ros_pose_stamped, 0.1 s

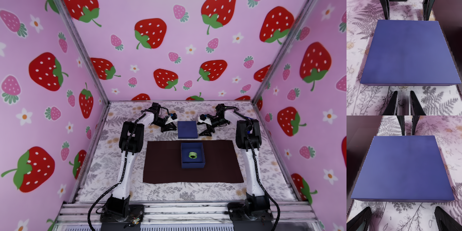R 480 -123 15, -3 82 -57, 100 2 -2, 88. L 487 48 18, -2 -81 -59, -100 0 2, 16. Camera -117 60 882, 64 0 -77, -1 -100 0
right_pose: {position: {x: 0.4800, y: -0.1228, z: 0.0147}, orientation: {x: -0.623, y: -0.631, z: -0.317, w: 0.338}}
right_gripper: {position: 0.0880}
left_pose: {position: {x: 0.4870, y: 0.0481, z: 0.0181}, orientation: {x: 0.633, y: -0.626, z: 0.314, w: 0.330}}
left_gripper: {position: 0.0161}

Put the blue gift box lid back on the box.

right_pose: {position: {x: 0.4800, y: -0.1183, z: 0.0169}, orientation: {x: -0.624, y: -0.631, z: -0.316, w: 0.336}}
right_gripper: {position: 0.0875}
left_pose: {position: {x: 0.4870, y: 0.0428, z: 0.0183}, orientation: {x: 0.632, y: -0.626, z: 0.315, w: 0.331}}
